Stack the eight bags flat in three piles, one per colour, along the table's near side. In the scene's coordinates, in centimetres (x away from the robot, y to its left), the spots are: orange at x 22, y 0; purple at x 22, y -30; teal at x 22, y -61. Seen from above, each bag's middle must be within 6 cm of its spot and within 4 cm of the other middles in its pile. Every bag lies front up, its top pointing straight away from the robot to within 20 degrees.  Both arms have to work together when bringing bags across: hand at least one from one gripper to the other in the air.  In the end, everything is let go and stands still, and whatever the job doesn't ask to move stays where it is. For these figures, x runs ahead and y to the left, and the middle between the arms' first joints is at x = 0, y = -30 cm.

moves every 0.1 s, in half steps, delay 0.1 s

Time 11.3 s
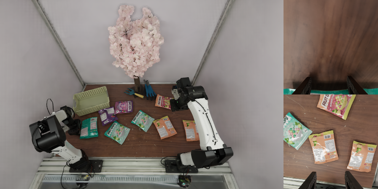C550 R553653351496594533599500514047 L378718341501600499475501597056

L529494497502476501500
L533494494502468501500
L531494493502464501500
L531494493502462501500
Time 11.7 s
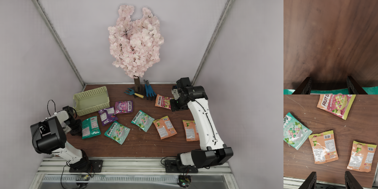C550 R553653351496594533599500514047 L381718340501600499464501593056

L526494495502466501500
L523494496502472501500
L516492498503480499500
L511492500503488499500
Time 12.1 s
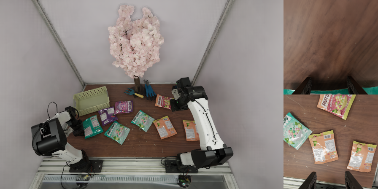C550 R553653351496594533599500514047 L384718339500600499450501587056

L503486497
L497480492
L489458489
L484436487
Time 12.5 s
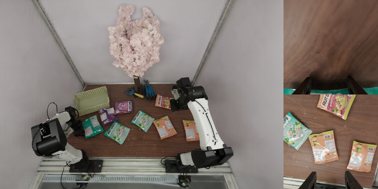C550 R553653351496594533599500514047 L384717338500600498446502584056

L486406492
L491388496502506501500
L500396494501506498500
L507412488497506497500
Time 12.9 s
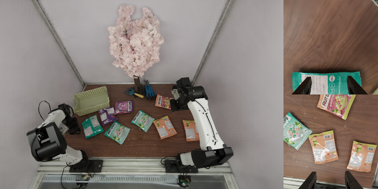C550 R553653351496594533599500514047 L380705339499600501445499584056

L511446483495504496500
L510466485495504496500
L509480489
L506480496
